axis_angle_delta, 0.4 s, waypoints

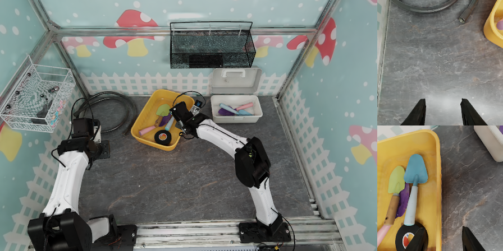R 459 -4 129, 65 -1 -76, -34 -90 -27, 44. L 288 353 170, 42 8 -91, 14 -99 -2, 43. Camera -118 27 940, 57 -4 -82, -2 -100 3

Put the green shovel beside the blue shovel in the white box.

right position: -9.5 -13.4 -1.4; rotation: 0.01 0.98 0.20 21.8; gripper: 4.9
left position: 0.0 0.0 0.0; rotation: -0.98 0.19 0.00 0.1; gripper: 4.3
